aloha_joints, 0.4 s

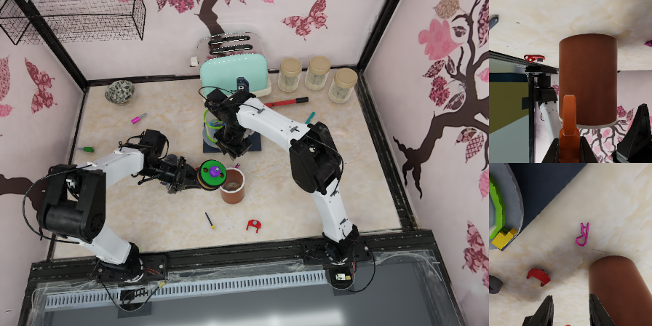R joints 41 124 108 -71 -9 84, 315 -9 105, -5 17 -98, -70 -71 -8, 33. L joints -14 97 50 -39 66 -95, 219 81 112, -22 -88 -42, 97 -24 0, 14. Camera -133 -28 915, 45 -3 -89, -8 -100 -1
[-0.252, 1.689, 0.873, -0.685, 1.155, -1.656, 0.15, 0.723, 2.159, 1.883, -1.237, -0.165, 1.466, 0.35]

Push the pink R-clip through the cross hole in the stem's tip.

[-0.252, 1.689, 0.873, -0.685, 1.155, -1.656, 0.00, 0.710, 2.208, 1.831, -1.198, -0.168, 1.478, 0.34]
